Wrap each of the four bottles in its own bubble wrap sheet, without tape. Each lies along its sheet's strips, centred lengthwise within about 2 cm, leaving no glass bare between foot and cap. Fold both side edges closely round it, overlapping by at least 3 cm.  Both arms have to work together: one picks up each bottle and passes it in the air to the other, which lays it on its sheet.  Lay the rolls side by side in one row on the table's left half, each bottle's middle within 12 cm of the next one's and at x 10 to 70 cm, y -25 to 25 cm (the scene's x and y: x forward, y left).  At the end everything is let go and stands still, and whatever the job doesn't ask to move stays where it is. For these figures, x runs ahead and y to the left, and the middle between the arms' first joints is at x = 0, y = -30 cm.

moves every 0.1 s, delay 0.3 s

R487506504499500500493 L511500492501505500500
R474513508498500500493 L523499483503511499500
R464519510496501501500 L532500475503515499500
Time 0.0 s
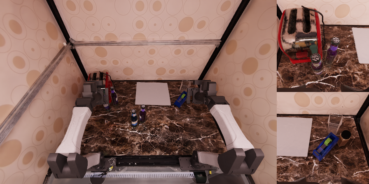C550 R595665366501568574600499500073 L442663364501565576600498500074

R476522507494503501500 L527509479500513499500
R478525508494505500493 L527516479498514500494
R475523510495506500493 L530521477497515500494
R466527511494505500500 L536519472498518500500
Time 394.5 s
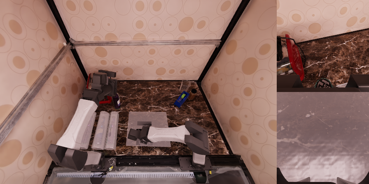C550 R513718310504592539600497497056 L464647371523555580596500473027

R486477489499497509500 L508484477506507498490
R484474493501497511500 L506486479505506499490
R483471494502497511500 L506487478505506499490
R484470496503498511500 L507486479505506498490
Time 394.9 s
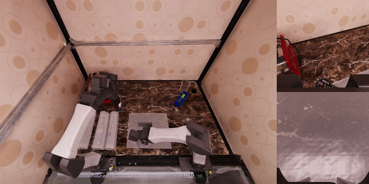C550 R514718306503594534600497498056 L467644363528555579594500467027

R482470497503498511500 L505486481505505498490
R482470498503498512500 L504487482504505498490
R482471498503498512500 L505488483504505498490
R482470498504498511500 L505487483505505498490
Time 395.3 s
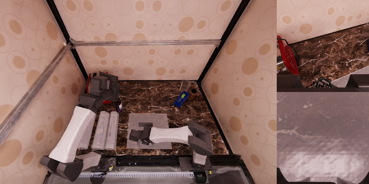C550 R515716305502594533600499498056 L469643359530554578593500464027

R483472498504498511500 L505486484505504498490
R483474498504498510500 L503487486505504498490
R484474498504498510500 L501488489505503498490
R484475498503498510500 L500488491505502498490
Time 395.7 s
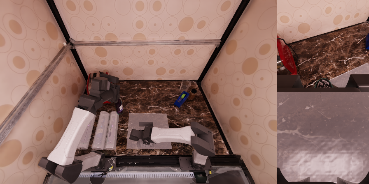C550 R514715305500594533600501498056 L471642357532555577592500461027

R484476499503498510500 L500489491505502498490
R484476499503498509500 L500489491505502498490
R485480499503498508500 L500490493504502498490
R487486500502499506500 L501494496503502499490
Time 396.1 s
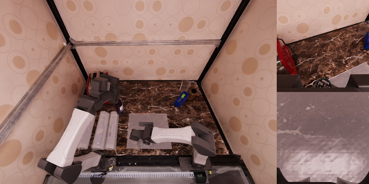C550 R514714305499594533600502498056 L471642356533555577592500461027

R489490502502500504500 L502499500
R492492503502500503500 L501501501
R495495502
R498498502
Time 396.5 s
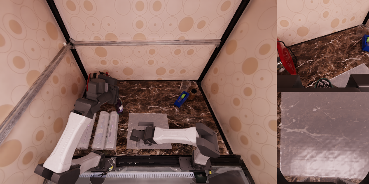C550 R512710304493594535600507500056 L471639353535551579591500459027

R499499502
R500499502
hold
hold
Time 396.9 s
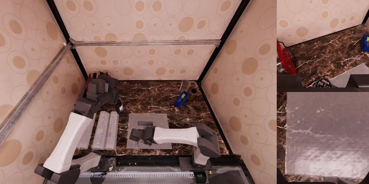C550 R510708304491593535600509500056 L471639353535551578591500459027

hold
hold
R506488511511496504500
R512476521522491508500
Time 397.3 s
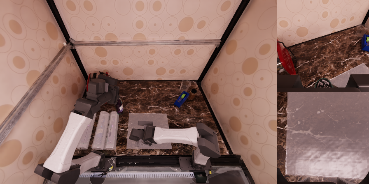C550 R510708305491593536600509500056 L471639353535551578591500459027

R524469528531487508505 L519501501500504500490
R534473532535486504505 L538501501500508500490
R538479534537486500506 L551502501499510500490
R540483533538486497500 L553503503498509500490
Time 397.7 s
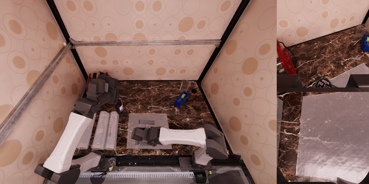C550 R508701308477585548597523506056 L471639353536551578591501458027

R540484533539486495505 L550497505499507500490
R540486533539487493500 L549488507502506498490
R541490534538488491505 L550482508504506497490
R539494533538489489500 L551481507503507497490
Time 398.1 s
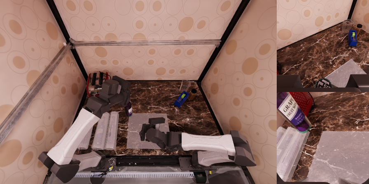C550 R512685318453552572588537530063 L489643352547554570582501443027

R534497529537487489505 L551484506502507497490
R527498525537484488500 L552486506502507497490
R521499521536483489505 L534486506502503497490
R514498518536481490500 L516486506502500497490
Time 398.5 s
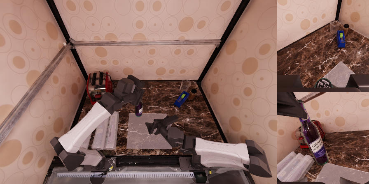C550 R523670331445509583580533550068 L507643352556554563574501433027

R502513506523483487500 L502484506502497497490
R491531496509485483500 L500483506503497497490
R488534490501488485500 L500483506503497497490
R493526493500493490500 L499484506503497497490
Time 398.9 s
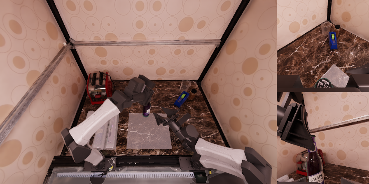C550 R533657342442470576576513563073 L518644352560554558569501428027

R497525497499496492500 L499487505502497498490
R499525498498498492500 L499493504
R500522500497499493500 L499499503
R500511500499499496500 L499503501
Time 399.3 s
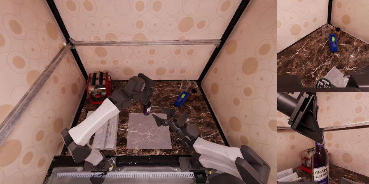C550 R531660340432470567570504572073 L518641353561552560570501428027

R501506501 L499505500
R500504500 L499503500
hold
hold
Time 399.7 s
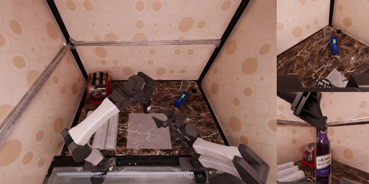C550 R531665340429475566568501573073 L518639354560551562571501430027

hold
R490496510
R479492520
R478487521
R479475522503501504500
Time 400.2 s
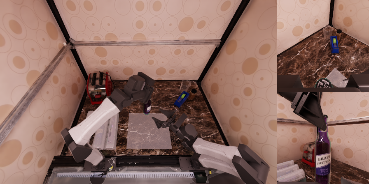C550 R530666340429477566568500573073 L518639354560551562571501430027

R480473520503501504500
R480477520503501504500
R485480515502501503500
R487483512502501503500
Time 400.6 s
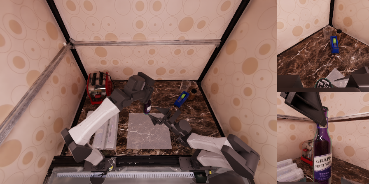C550 R524667346429480567568500573073 L518639354560551562571501430027

R488482511502501503500
R488483511502501503500
R490483509502501503500
R491484508502501503500
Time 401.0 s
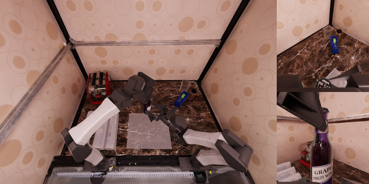C550 R520665351429479567568500573073 L518639354560551562571501430027

R490484508502501503500
R490484509502501503500
R490484509502501503500
R492484507502501503476
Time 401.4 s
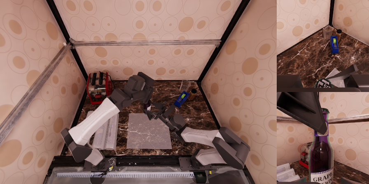C550 R518664353429479567568500573073 L518640354560551562571501430027

R494486505502501503477
R495486504502501503489
R497487506501502503500
R498486506502502503500
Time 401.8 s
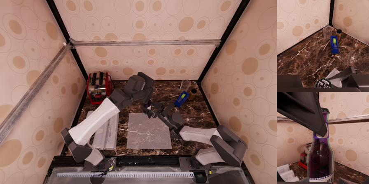C550 R516663354428479566568500573054 L518639354560551562571501430027

R498486506502502503500
R499488505501502502500
R500492504501502502476
R501495502500502501476
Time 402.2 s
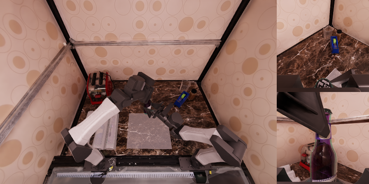C550 R515663354428478566568500574048 L518640354560551562571501430027

R501496502500502501479
R502495503500502501480
R502495503500502501480
R502496502
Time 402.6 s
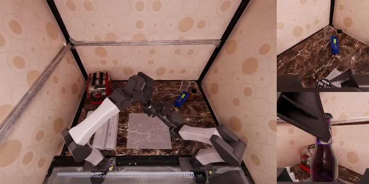C550 R515661355428477566568500574046 L518640354560551562571501430027

R502496502
R502496502
R502496502
R502496501
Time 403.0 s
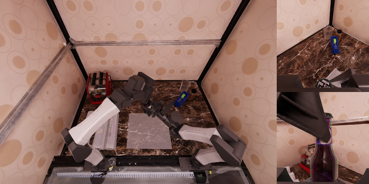C550 R514661355428478566568500574046 L518640354560551562571502430027

R501496501
R501496500
R501496500
R501496500
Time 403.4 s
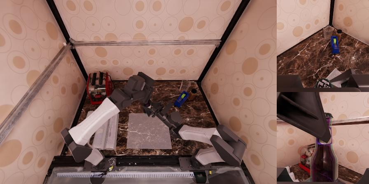C550 R514661355429478566568501573046 L518640354560551562571502430027

R501496500
R501496500
R501496500
R501496500
R501496500
R501496500
R501497500
R501497500
R501497501
R501497501 L500500500500500500514
R501497500
R501497500
R498497497502497501490 L500502501500501501486
R494497494502495500490 L502506503500501502487
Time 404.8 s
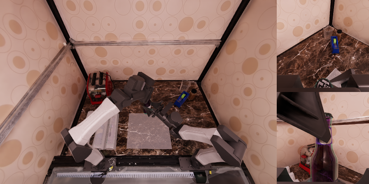C550 R515661355430478568569501572046 L518639354560551562571501430034

R493498493502494500490 L503507503
R494498493502495500490 L502507502
R494498494502495500490 L502507503
R494499494501495500490 L502507503
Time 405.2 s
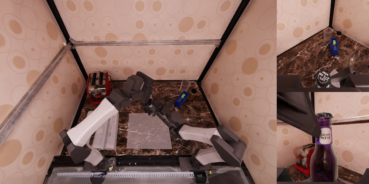C550 R516661357433478571572502569046 L518638353561549562572500430027

R494500494501495499490 L502507503500500502529
R495501495501497499490 L501506503499500502528
R498503498 L501505503500500502515
R500503501 L501501502
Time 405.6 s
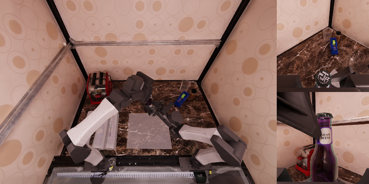C550 R516660356431477569571501571046 L518638353561550562571500430034

R501503502
R501503502 L500498500
R501503502 L500497500
R501503501 L489484489
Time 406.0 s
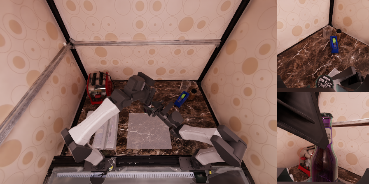C550 R515660355429476566568500573046 L518640354560551561571501429056

R501503502 L478472478
R502503502 L470465471500497498500
R502503502 L467455469502496495500
R501502502 L464474468498490496500
R501502501 L465500470493485498500
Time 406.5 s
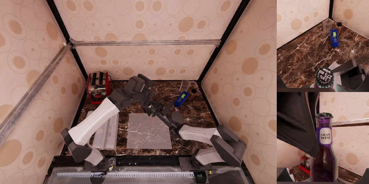C550 R515660355429476566568500573046 L515642350557558558571501429056

R501510496490504496490 L466526472488482501505
R502518491481508492490 L466544471483480504505
R504516486476511492490 L466548472482479505505
R505497488479514497490 L466545472483478504500
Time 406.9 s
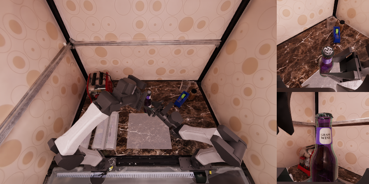C550 R515662355430479568569501572046 L503638341551561560577499436057

R505485492480517501490 L466542472484478503500
R505486494480518502490 L466541471485478503500
R504493493478519501490 L466542472485478503505
R504500492476519499490 L466543473485477504505
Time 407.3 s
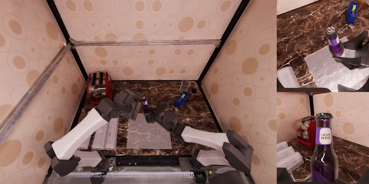C550 R516677349436518574576504565046 L492657332532578553588496452061

R501504492476520499490 L466544473484477504505
R498508493475520498490 L466545474484477504500
R497515491474520497490 L467545473484477504500
R497519490474519496490 L468545472484478504500
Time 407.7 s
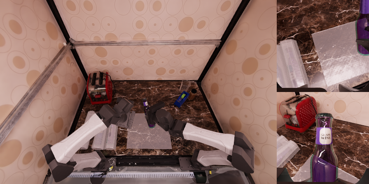C550 R519679343452546575586509550046 L481673322515589542596497471066

R496519490474519496490 L481528479490484501500
R495520488474519496490 L492510488495491498500
R494522487473519496490 L501498495500495496500
R495525485472519495490 L501497497500496496500
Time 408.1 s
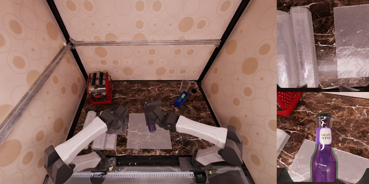C550 R521685339473572564595508531046 L469689314498596527600504493068

R496527484471518494490 L501497497500497497500
R498528484470519493490 L501498497500498497500
R498520489478515496490 L501498497
R497512492487510500490 L500499497
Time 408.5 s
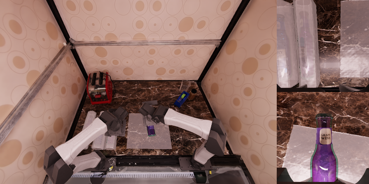C550 R521691334491589545599502515046 L468691312497597524600504497068

R498505494493506501490 L499500498
R501503495495505500490
R503504496495504499490
R504505495495504499490
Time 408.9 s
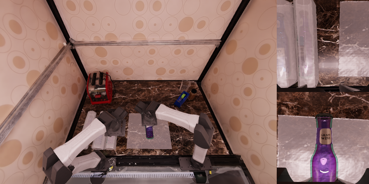C550 R520696331500596529600499504046 L468690312499597525600501499068

R503506497496503499490
R502505498497502499490
R502504499
R501502499
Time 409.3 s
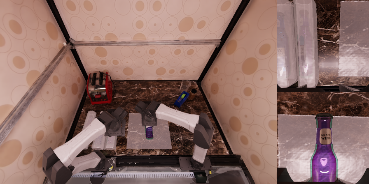C550 R520696330500596527600499501046 L468690312499597524600501499068

hold
hold
hold
R501512500
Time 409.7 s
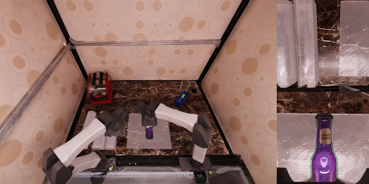C550 R521697330502597524600498500046 L468690312499597524600501499068

R502524500
R504525499
R512530494497501496490
R511530494498501496490
R509529495498501497490
R510526494498500497490
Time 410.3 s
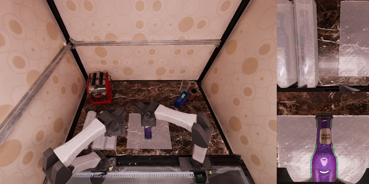C550 R519701331499597526600501499046 L468690312499597524600501499068

R509523494498500497490
R509520495498500497490
R509519495498500497490
R509519494498500497490
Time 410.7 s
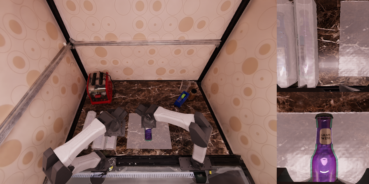C550 R520707331499597526600501499046 L468690312499597524600501499068

R509519494498500497490
R509519494498500497490
R508518494498500497490
R509515494498500497490
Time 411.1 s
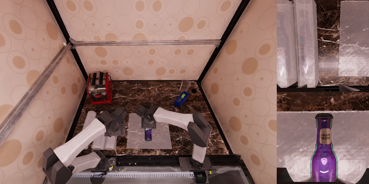C550 R520710331499597526600501498046 L468690312499597524600501499068

R508512494498500497490
R508511494498500497490
R508510494498500497490
R508510494
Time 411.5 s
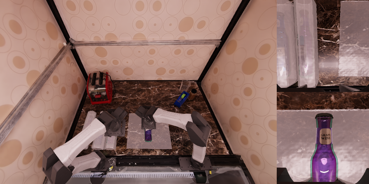C550 R520712331500597526600501498046 L468690312499597524600501499068

R507509495
R504506497
R501502499500500500523
R500500500501500500523
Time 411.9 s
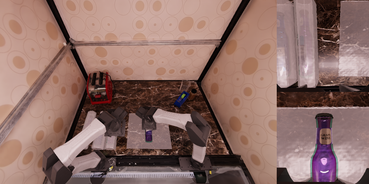C550 R521714330501597525600499498046 L468690312499597524600501499068

R500499500500500500520
hold
hold
hold
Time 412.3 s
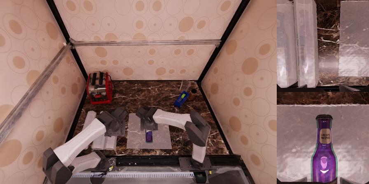C550 R522715330502597524600499498069 L468690312499597524600501499068

hold
hold
hold
hold
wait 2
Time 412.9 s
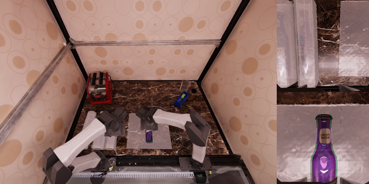C550 R522715330502597524600498498068 L468690312499597524600501499068

R499490501502500503500
R497480502504500506500
R500468503505500507500
R503462503505500507500
R515468506502500504500
R524473511501500501500
R532483515500499499500 L514506502
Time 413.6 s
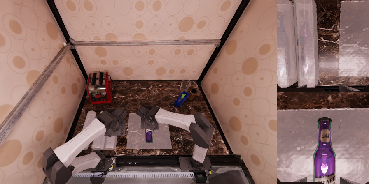C550 R522709330498596527600503498068 L468690312499597524600501499068

R535491516500497499500 L528512504
R534497513499496499500 L534516505
R537504508497495497500 L537518505
R537507507497494496500 L538517507501497501500
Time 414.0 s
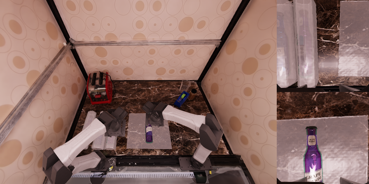C550 R530701334498596528600503494068 L470691312500597524600501498068

R534507507497494497500 L537515508502497501500
R526514505498494498500 L538515509502497500500
R518522503499495499500 L542515512504497499500
R511521498498495499500 L537510512504498498500
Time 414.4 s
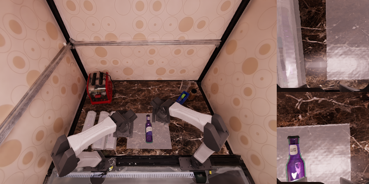C550 R542701339501597526600500493068 L481698312499598522600502496068

R508526496498496499500 L527516510504498498500
R504529497499496500500 L519520509504498497500
R505527495497497499500 L513520506503499498500
R506523494496497498500 L503525499
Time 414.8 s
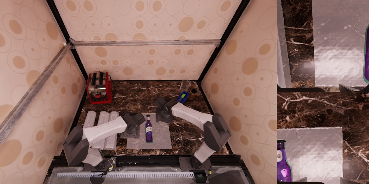C550 R548707341502597526600500495068 L490704313498598522600502497068

R504521496497498499500 L503524499
R504520495497498498500 L503523499
R504519494496498498500 L502518499
R504519495496498498500 L502516499
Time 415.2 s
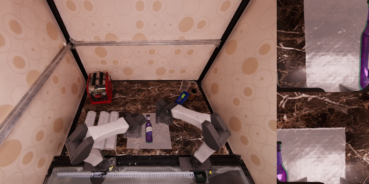C550 R548712341500596527600501496068 L494710315502597525600498498068

R504519495497498498500 L503514499
R504520494497498498500 L503514499
R504517494496498498500 L502514499
R504515495496498498500 L502514499
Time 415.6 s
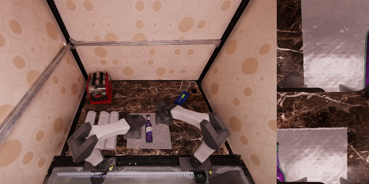C550 R548714341499596527600502496068 L494714315502597524600498498068

R504512495497498498500 L502514499
R504511495497498498500 L502511499
R504511495497498498500 L502508499
R504511495497498498500 L502506500
